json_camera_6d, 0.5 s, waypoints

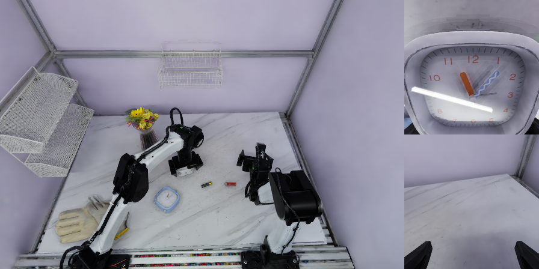R 235 89 970, 10 -57 82, 99 14 -2, 94. L -71 167 964, 1 70 72, 94 -25 23, 95. Camera 889, 1 -63 -78
{"right": {"position": [0.235, 0.089, 0.970], "rotation": [0.102, -0.810, -0.578, 0.990, 0.140, -0.022], "gripper": 0.094}, "left": {"position": [-0.071, 0.167, 0.964], "rotation": [-0.339, -0.673, 0.658, 0.941, -0.251, 0.228], "gripper": 0.095}}

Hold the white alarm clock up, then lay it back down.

{"right": {"position": [0.235, 0.089, 0.970], "rotation": [0.102, -0.810, -0.578, 0.990, 0.140, -0.022], "gripper": 0.095}, "left": {"position": [-0.078, 0.166, 0.981], "rotation": [-0.334, -0.674, 0.659, 0.943, -0.252, 0.219], "gripper": 0.095}}
